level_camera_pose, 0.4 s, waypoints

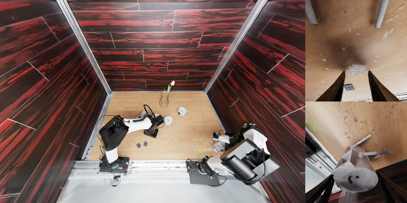R 513 708 166, 0 100 0, 48 0 88, 94. L -16 774 264, 0 100 0, 94 0 -33, 52. Camera 795, 0 78 63, 100 1 0
R628677291500600500548500588094 L496694316500600500594500467052

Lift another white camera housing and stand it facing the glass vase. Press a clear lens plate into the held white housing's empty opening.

R628680292500600500547500588094 L496695316500600499595500468052
